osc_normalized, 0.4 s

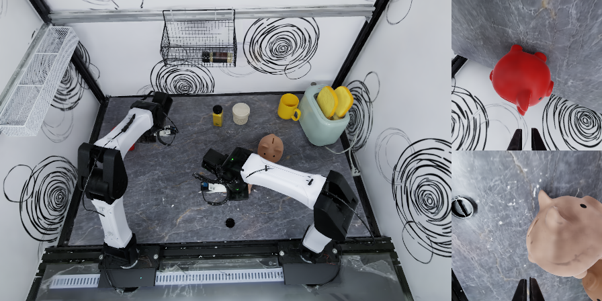R 193 -71 133, 14 -9 -99, 99 1 14, 5. L 426 302 150, 27 61 -75, -92 -7 -39, 10. Camera -109 -23 915, 51 -1 -86, -3 -100 0

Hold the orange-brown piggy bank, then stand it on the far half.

[0.230, -0.108, 0.134, -0.071, -0.046, -0.089, 0.29, -0.044, -0.091, 0.048, -0.166, -0.065, -0.070, 0.83]
